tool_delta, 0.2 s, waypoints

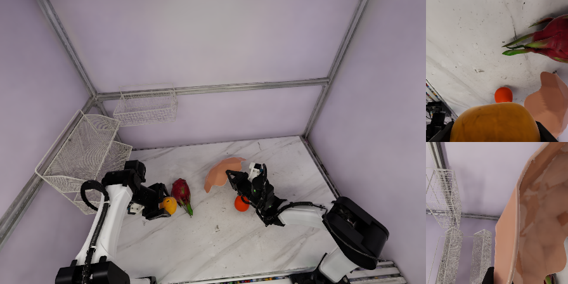R 46 670 466, -61 12 78, 20 98 1, 5. L -195 667 321, 46 88 13, -15 -7 99, 66. Camera 869, -2 72 70, 100 3 0

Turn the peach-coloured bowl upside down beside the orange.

R500502505510510514495 L499500500500501500481
